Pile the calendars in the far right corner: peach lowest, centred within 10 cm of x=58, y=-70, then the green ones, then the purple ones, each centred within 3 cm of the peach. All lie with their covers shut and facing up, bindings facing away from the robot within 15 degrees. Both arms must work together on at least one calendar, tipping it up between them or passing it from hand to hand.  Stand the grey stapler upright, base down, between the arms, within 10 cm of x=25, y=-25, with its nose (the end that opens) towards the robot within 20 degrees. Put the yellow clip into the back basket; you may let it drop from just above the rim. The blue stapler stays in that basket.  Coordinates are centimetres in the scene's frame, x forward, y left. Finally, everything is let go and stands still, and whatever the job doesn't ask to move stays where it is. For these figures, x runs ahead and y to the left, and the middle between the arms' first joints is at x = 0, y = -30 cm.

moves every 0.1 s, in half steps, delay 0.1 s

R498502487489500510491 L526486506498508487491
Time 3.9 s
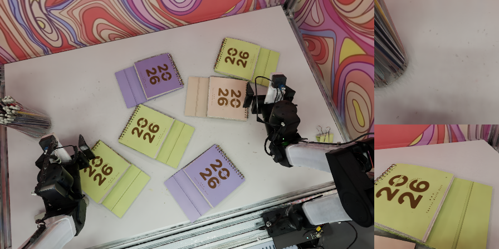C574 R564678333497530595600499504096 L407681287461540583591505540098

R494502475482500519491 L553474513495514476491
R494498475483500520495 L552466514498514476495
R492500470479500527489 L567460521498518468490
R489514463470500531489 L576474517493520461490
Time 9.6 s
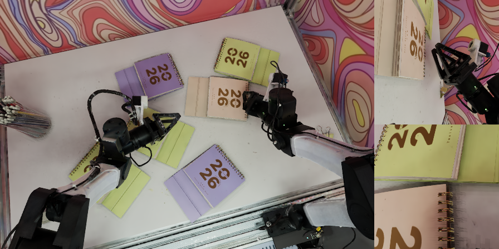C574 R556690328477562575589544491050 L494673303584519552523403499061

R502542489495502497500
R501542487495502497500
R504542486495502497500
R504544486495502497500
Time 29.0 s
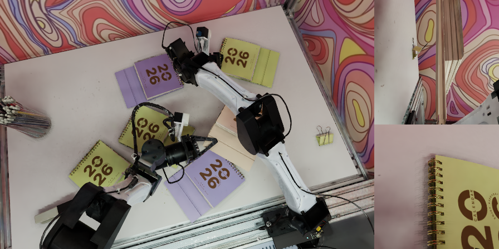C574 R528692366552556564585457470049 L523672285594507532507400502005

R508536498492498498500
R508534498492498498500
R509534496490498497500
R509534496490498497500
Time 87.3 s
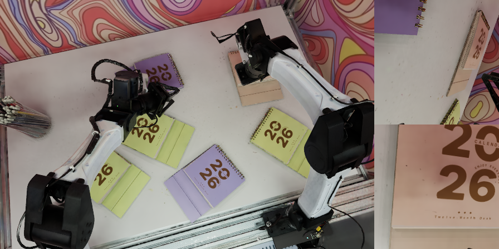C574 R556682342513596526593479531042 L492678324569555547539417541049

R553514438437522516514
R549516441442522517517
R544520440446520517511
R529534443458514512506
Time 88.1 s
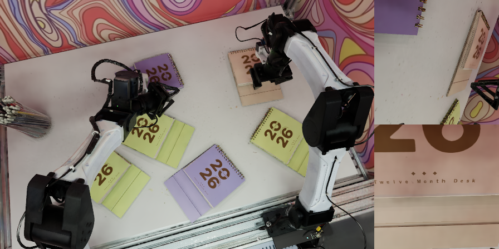C574 R569688335506599490598496520069 L492678324569555547539417541049

R498532483491502507500
R496528486493502505500
R496528486493502505500
R495528488493502505500
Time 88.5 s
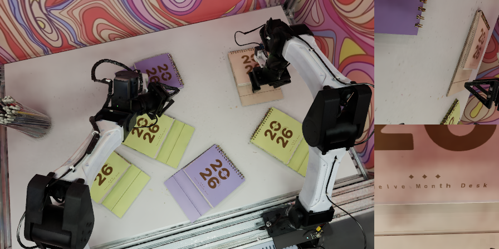C574 R569692335506599489598497520070 L492678324569555547539417541049

R498532487493502505500
R499528486491502504500
R498522483491502504500
R499516486491502504500
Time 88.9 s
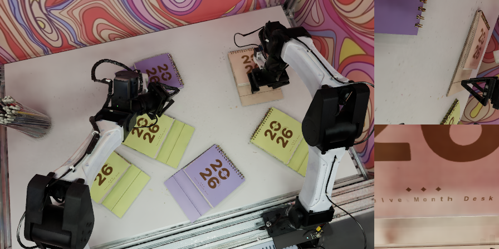C574 R569694335505599490598497520070 L492678324569555547539417541049

R500512484491502504500
R500512484491502504500
R498510483491502504500
R498510483491502504500
R499508486494500503500
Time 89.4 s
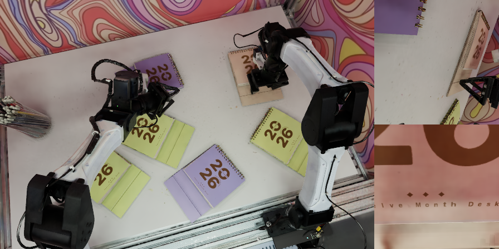C574 R568695335505599489598498520070 L492678324569555547539417541049

R500504488494500503500
R501500491
R502498497
R503496499
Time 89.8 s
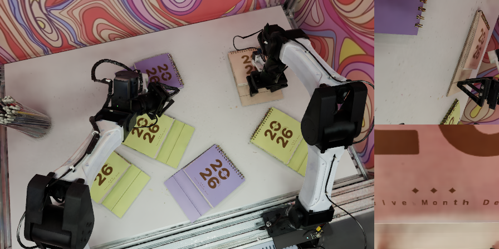C574 R568696333503599486598500519070 L492678324569555547539417541049

R503498502
R502498504
R501498503
R500498504
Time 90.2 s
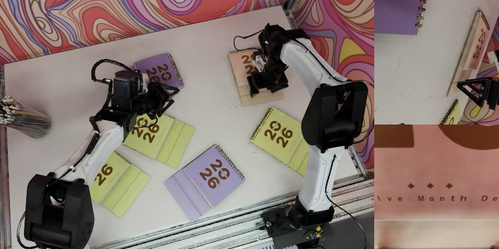C574 R568696332503599485598500519070 L492678324569555547539417541049

R500498504
R500498504
R500496504
R500498504
R500498504
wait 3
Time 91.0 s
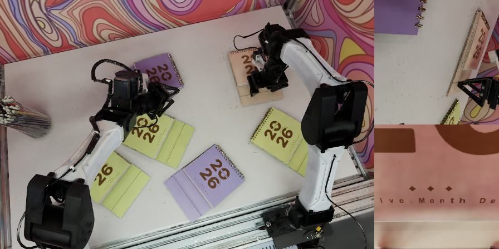C574 R568696333503599486598500520070 L492678324569555547539417541049

hold
R498500511507500500500
R496502523512500500500
R495502536518500501500
R494502543520500502500
R492500546521500503500
R492500549524500503500
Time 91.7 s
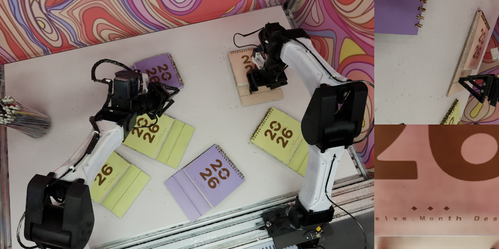C574 R568696336502600491598500520070 L492678324569555547539417541049

R492498549524500503500
R492498549522500501500
R493498547521500503500
R493498544521500503500
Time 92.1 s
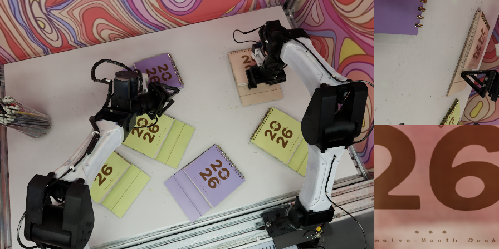C574 R567697341501600498598500520070 L492678324569555547539417541049

R493498544521500503500
R493498544521500503500
R492496546521500503500
R492496546521500503500
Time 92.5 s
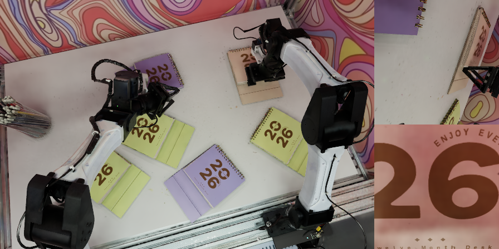C574 R566697344500600503598499520070 L492678324569555547539417541049

R494496543520502502500
R493496540520502502500
R493498535517502503500
R493498531515502502500
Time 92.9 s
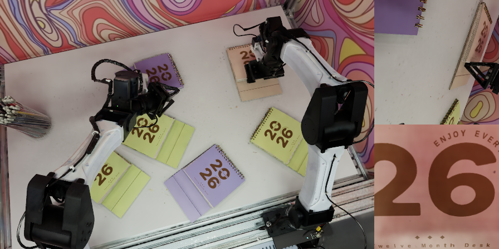C574 R566696347499600508598499520070 L492678324569555547539417541049

R499488513513502501500
R503480499511502502500
R504456493509502501500
R503430490509502501500
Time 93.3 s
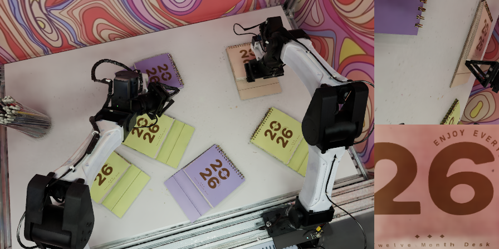C574 R566696348499599510598499520070 L492678324569555547539417541049

R503406490509502501500
R504384493511502502500
R490388489523490497500 L477488491508508510500
R478404478533480491500 L455478483518516517500
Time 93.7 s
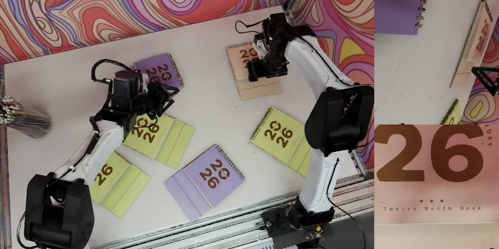C574 R566689345499600510598499520070 L492678324569555547539417541049

R467428465539470488495 L435470473525522524500
R457444470545464487495 L425454465530526527500
R453454486549464487495 L428448457534530529500
R458458496554466487500 L432450453536534530500
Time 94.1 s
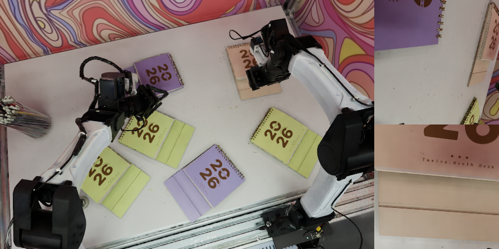C574 R562682336501598520594492533065 L481678322565559547551420531049

R461456500556466487500 L434468447534536529500
R461452500558466488500 L433484444531536530500
R458448501560466489500 L431492443531536530500
R457448502562466490500 L431490443533536531500
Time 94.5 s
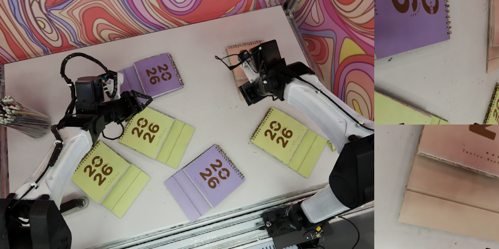C574 R556681329502593536585479549064 L469676316563562547565425511049

R456448500561466492500 L432486446535538532500
R456448500561468492500 L434486447536538530500
R454446499561468492500 L435488448536538530500
R453444498561468492500 L436494444533538531500
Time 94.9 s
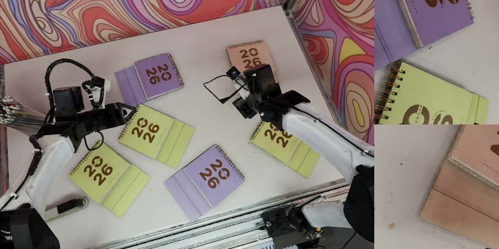C574 R551681323499585553572464559064 L456678310559566547577436492049

R454442496560468493500 L438498447533538531500
R455440494560470496500 L440498448534538529500
R455438490560470496500 L465492461526530520500
R454438487562470497500 L490484473519522511500
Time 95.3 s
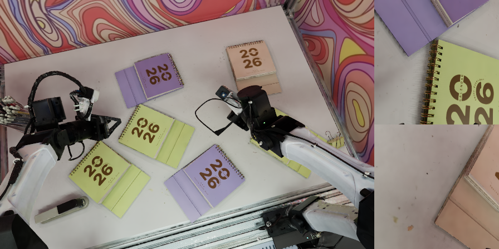C574 R545680318493574567557448564064 L443681303556568547583451473049

R453436486561468499500 L508476486513516505500
R452434483561470499500 L513474489509512501500
R452430483560470500500 L515474490505508499500
R451428481561470503500 L515474490504506498500
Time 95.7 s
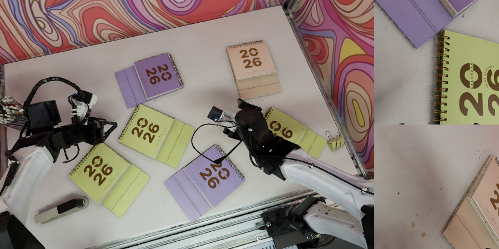C574 R539680311483561577540432562064 L442682302555569547583456466049

R453426477561470503500 L511476493504504498500
R453426473561470503500 L507486495
R453422470560468505500 L505498496
R454420468559468507500 L504504498
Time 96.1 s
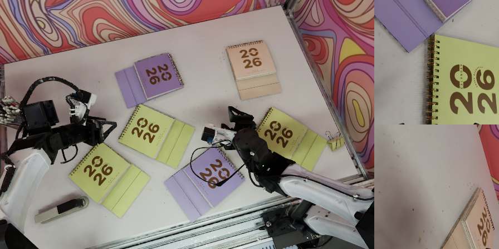C574 R532679305471548583523419554064 L442678301557567548582456464049

R458422469556472507500 L501506498
R460426470552474507500 L501504498
R467434474544480507500 L503504499
R481440484535488511500 L501504498
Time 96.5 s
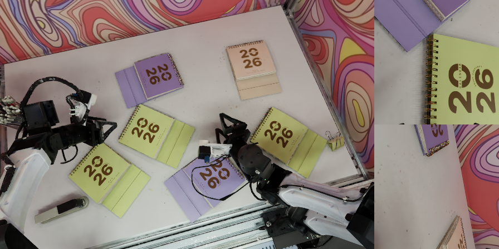C574 R526676299458534584510409541064 L443678301557567547582456464049

R485444486530490513500 L500504500
R488448486527492513500
R486454480525490512500
R489458480523490511500
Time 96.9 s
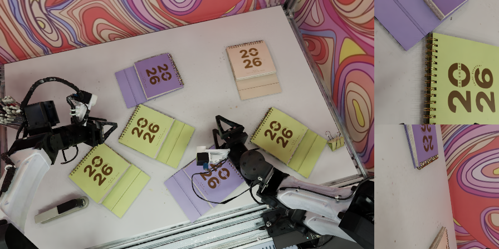C574 R524673297453526584506406533064 L443678301557567547582456464049

R491458481523490511500
R489456480522490513500
R490458482520490514500
R494458487517494515500
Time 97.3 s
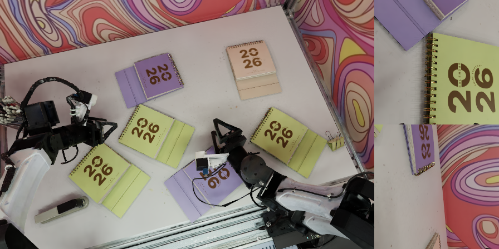C574 R522673295450522584502404527064 L443678301557567547582456464049

R496460491514496515500
R498462492511496516500
R499466490510498515500
R499468490508498514500
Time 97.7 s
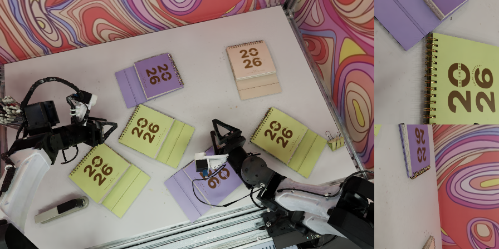C574 R522672295449520583502403524064 L443678301557567547582456464049

R500468493508498514500
R501468498506500513500
R500470500507500511500
R499480502504500509500
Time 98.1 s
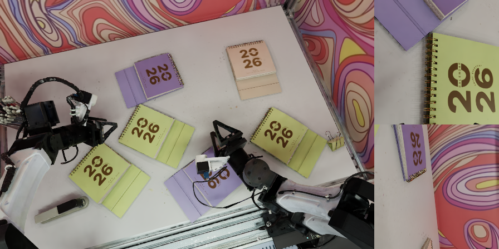C574 R522669294447516583505403522064 L443678301557567547582456464049

R500492500
hold
R500504500
R500504500
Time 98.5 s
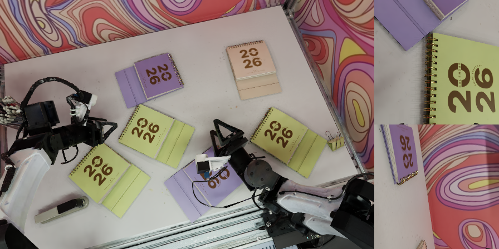C574 R521667294446513584508402520064 L443678301557567547582456464049

R500504500
hold
hold
hold
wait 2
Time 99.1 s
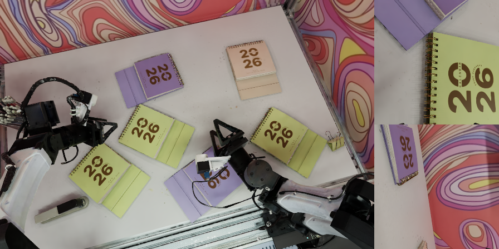C574 R521667294446513583509403521064 L443679301557567547582456464049

hold
L516514516500502500500
L535530532
L549542547502504501500
L550538553503504502500
L528516547508500502500
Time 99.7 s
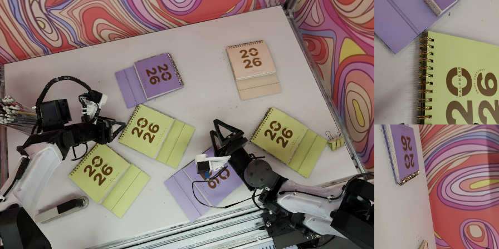C574 R521668294446513583509403521064 L449685303559568543580453463049

L512514539510498503500
L502518532510496503500
L501528526507498504500
L502522517504498505500
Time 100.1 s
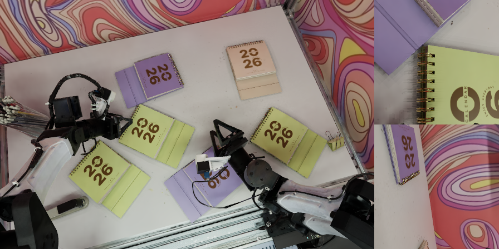C574 R521668294446513583508403521064 L452690308560567544580454462049

L503518511
L502514508
L502520504
L503524499
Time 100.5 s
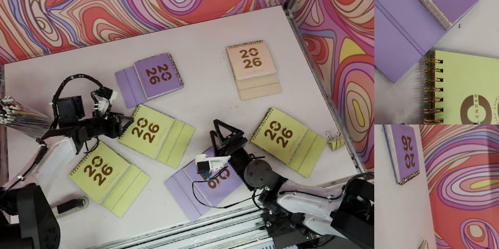C574 R521668294446513583508403521064 L452692310559567545580455461049

L502528497
L501526498
L501526498
L500524496
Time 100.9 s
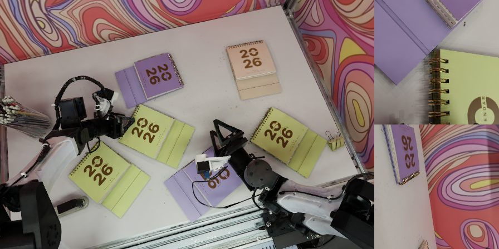C574 R521668294446513583508403521064 L452694310559566546581455461049

L502524492
L502524489
L502524489494500503500
L501524487494500503500
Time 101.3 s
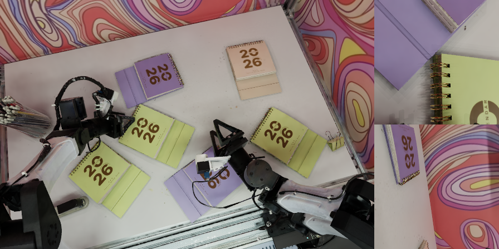C574 R521668294446513583508403521064 L452694311559565547581456460049

L500524488494500503500
L501524487494500503500
L501522487494500503500
L501522487492500502500
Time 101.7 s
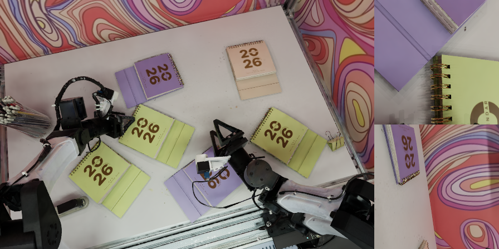C574 R521668294446513583508403521064 L452694311559565548581457460049

L501522487492500502500
L502520485492500502500
L502522485490500501500
L502520485490500501500
L502520485490500501500
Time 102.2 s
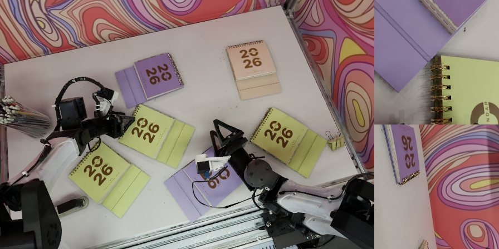C574 R521668294446513583508403521064 L453694311559565548580457459049

L508518482490500501495
L514514480490500501495
L519516476490500501490
L524516475490500501493
L523516472489500498489
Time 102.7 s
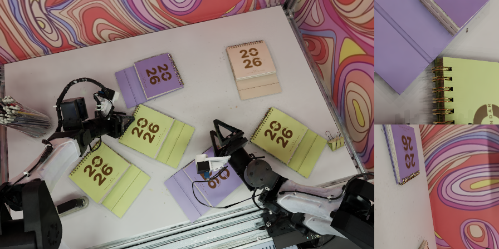C574 R521668294446513583508403521064 L453695312558565550581459459040

L522516471486500496492
L520516470485500498490
L520516470483500497494
L518516469483500497491
